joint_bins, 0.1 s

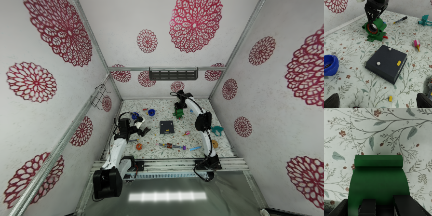R joints 19 139 136 -72 2 9, 507 -132 113, 31 5 -95, 17 -98 1, 70. L joints 4 56 33 -16 53 32, 262 188 188, 52 -77 -37, -83 -56 -1, 93. Camera -137 65 878, 65 -1 -76, -2 -100 0

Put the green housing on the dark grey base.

132 121 119 130 131 137 80 128 128 128 128 128 128 255
